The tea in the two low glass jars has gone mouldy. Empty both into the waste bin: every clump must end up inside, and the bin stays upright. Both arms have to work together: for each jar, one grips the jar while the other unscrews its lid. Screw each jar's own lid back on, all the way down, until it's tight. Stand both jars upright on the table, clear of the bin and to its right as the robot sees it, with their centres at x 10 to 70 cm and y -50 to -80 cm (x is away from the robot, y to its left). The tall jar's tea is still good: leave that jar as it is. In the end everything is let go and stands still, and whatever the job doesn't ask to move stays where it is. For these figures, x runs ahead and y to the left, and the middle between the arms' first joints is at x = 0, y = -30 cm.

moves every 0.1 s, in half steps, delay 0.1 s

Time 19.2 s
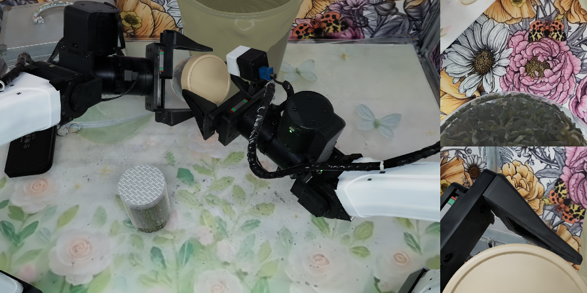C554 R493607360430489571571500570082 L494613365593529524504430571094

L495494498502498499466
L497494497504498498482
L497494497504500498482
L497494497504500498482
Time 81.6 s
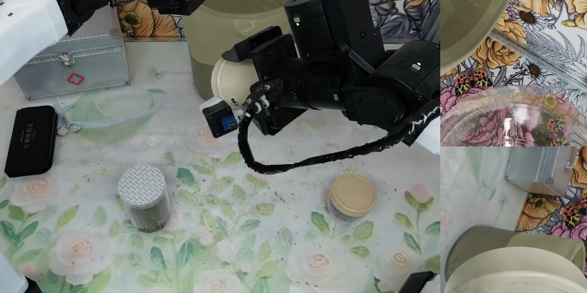C554 R504599350443558559465418546078 L495580392577525559491413549079

L506530418488526492490
L506540427488526492490
L507548433488524492490
L506548438490524492490
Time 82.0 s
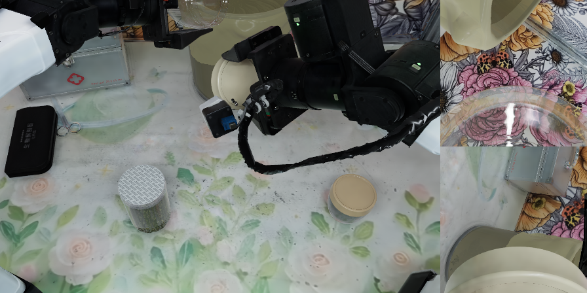C554 R504599350443558559465418546078 L494589381583529549494419558079

L505550440490524492490
L505548445491524489490
L505546445492524488490
R493508508 L505544449493522490490
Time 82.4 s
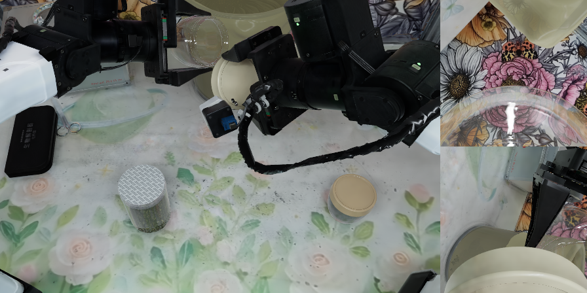C554 R504599350443558559465418546078 L495602373587531538498425566079

R487514515 L503534454496520491490
R482518519 L502522462498518490490
R480524523 L502514466498516490490
R481528520 L500508471498514492490
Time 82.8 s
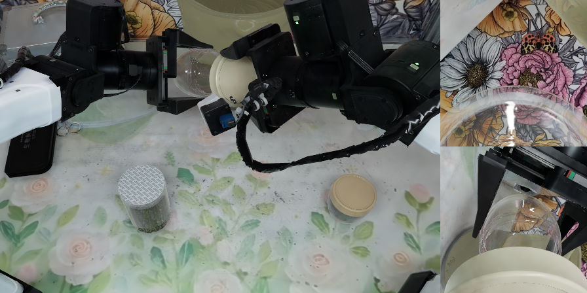C554 R503598351442556559466417545078 L495612367590531530502429570079

R484528518 L500500476499512494490
R485526516 L499492483502510495490
R484528518 L499488487502508495490
R482532519 L499488487502506495490
